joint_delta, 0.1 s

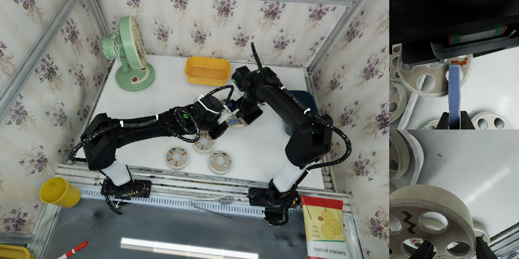R joints 26 100 90 -81 1 74, 273 -161 157, 1 -1 -100, -72 -69 0, 40. L joints -60 91 68 -19 1 0, 234 -85 176, 38 -63 -68, -86 -51 0, 10. Camera -196 8 894, 49 3 -87, 7 -100 0

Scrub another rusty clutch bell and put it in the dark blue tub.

R501504502492496496460 L482495488509502501490
